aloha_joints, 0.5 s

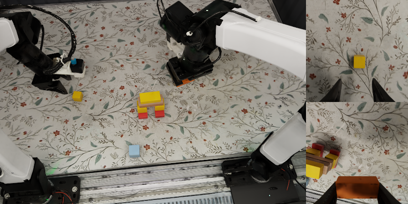R joints 37 92 75 -64 3 18, 255 -118 131, 13 6 -99, 33 -94 -1, 57. L joints -1 102 73 -64 20 100, 304 244 77, -7 -33 -94, -98 18 1, 49. Camera -114 11 708, 46 -5 -88, -10 -100 0
[-0.014, 1.781, 1.268, -1.109, 0.342, 1.741, 0.51, 0.647, 1.607, 1.314, -1.122, 0.048, 0.316, 0.60]

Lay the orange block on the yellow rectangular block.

[-0.014, 1.781, 1.268, -1.109, 0.342, 1.741, 0.51, 0.843, 1.727, 1.507, -1.217, 0.118, 0.687, 0.53]
